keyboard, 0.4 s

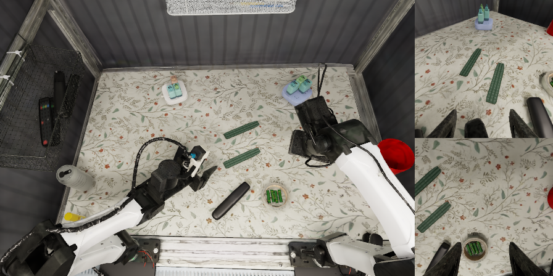R 246 677 279, 10 94 33, 96 0 -28, 55. L -48 742 265, 67 43 61, 67 1 -74, 57. Camera 868, -6 90 43, 100 6 0

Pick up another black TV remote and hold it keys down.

L> d18 f16 s18 e1 l1
